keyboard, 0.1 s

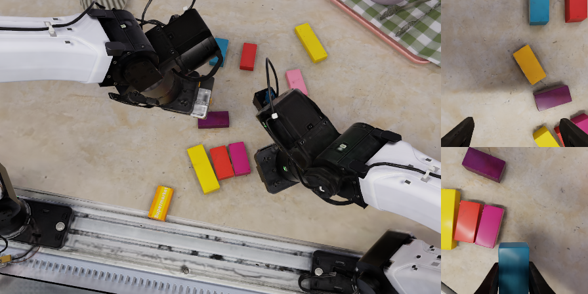R 97 655 263, -22 90 37, 90 3 44, 29. L -70 634 375, 12 93 35, 97 -4 -24, 89. Camera 717, 1 92 40, 100 -1 0

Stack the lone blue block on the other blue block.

R> a2 r3 w7 e1 x11 L> a3 s6
